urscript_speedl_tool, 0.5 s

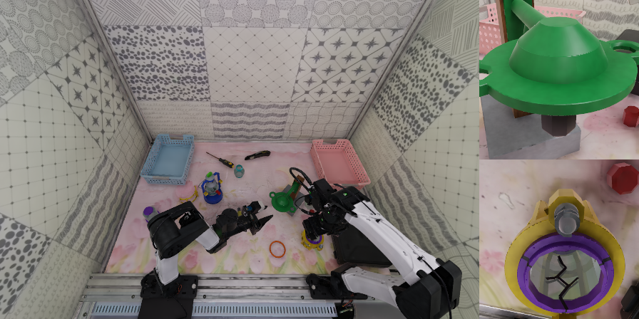R 296 745 266, 1 100 -2, 96 0 28, 81. L 117 766 351, 90 10 43, 44 0 -90, 40. Camera 886, 1 77 63, 100 -1 0

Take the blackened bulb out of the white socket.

speedl(in_tool([0.002, 0.004, 0.002, 0.00, 0.00, 0.03]), a=5) # right
rq_move(36) # right
speedl(in_tool([0.000, -0.002, 0.000, 0.00, 0.00, 0.00]), a=5) # left
rq_move(148) # left
